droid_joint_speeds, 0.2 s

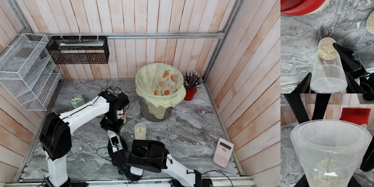R joints 75 134 46 78 55 7, 248 84 44, 93 34 -12, 35 -94 2, 56. L joints -40 113 95 -81 2 -18, 254 82 118, -14 6 -99, -37 -93 0, 56. Camera -121 -57 885, 64 -1 -77, -3 -100 -1

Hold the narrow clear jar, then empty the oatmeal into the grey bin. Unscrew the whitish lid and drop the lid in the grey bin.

[0.00, 0.00, 0.00, 0.01, 0.03, 0.03, 0.54, 0.12, -0.13, -0.18, 0.16, 0.20, -1.58, 0.54]
